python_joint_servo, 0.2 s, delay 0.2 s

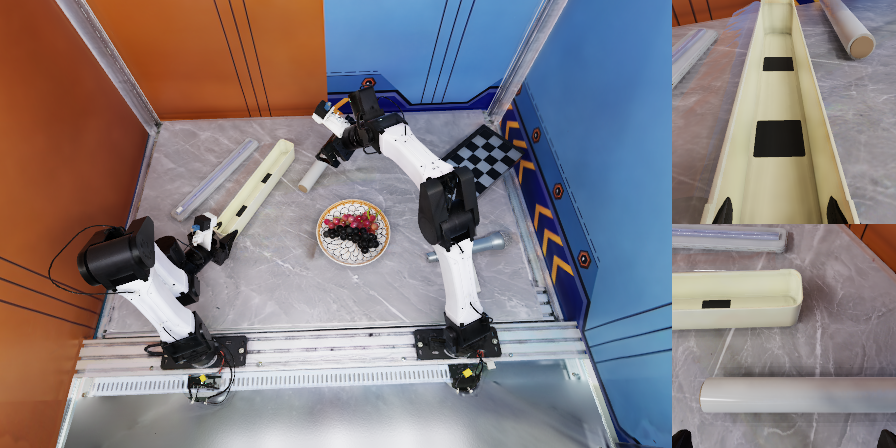R joints 23 131 115 -35 -26 -26, 514 -10 148, 37 63 -68, 85 -52 -1, 94. L joints 18 110 9 77 46 19, 319 282 38, 83 -48 -28, -51 -86 -2, 51. Camera -130 -19 900, 47 0 -88, -3 -100 -1
right.servo_j([0.396, 2.278, 2.007, -0.602, -0.462, -0.454])
right.gripper.move(0.094)
left.servo_j([0.314, 1.924, 0.162, 1.344, 0.796, 0.331])
left.gripper.move(0.051)

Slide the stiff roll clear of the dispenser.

right.servo_j([0.396, 2.278, 2.007, -0.602, -0.463, -0.454])
right.gripper.move(0.095)
left.servo_j([0.321, 1.978, 0.164, 1.370, 0.812, 0.335])
left.gripper.move(0.045)
